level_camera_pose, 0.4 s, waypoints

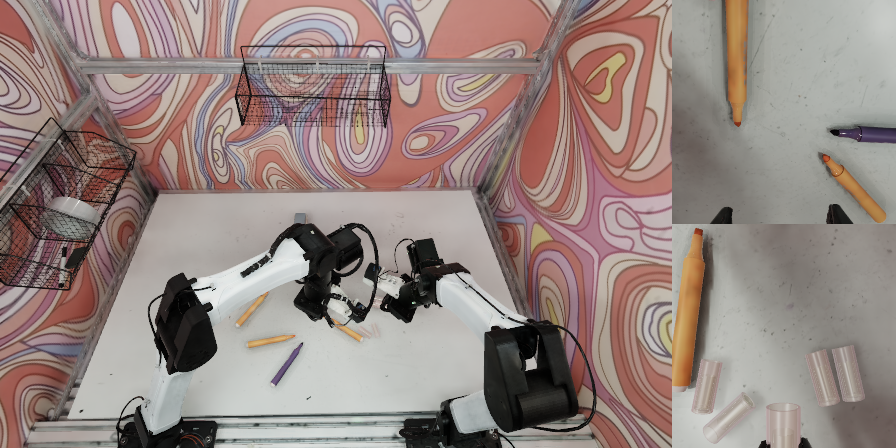R 123 805 397, -47 87 18, 46 6 89, 14. L -41 755 364, -1 100 -2, -47 -2 -88, 42. Camera 878, 0 77 63, 100 0 0
R531701349453587518546506589014 L490689341499600498453498412042

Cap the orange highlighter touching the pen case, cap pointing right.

R542692343450582529581533549000 L505696342500600500446500416043
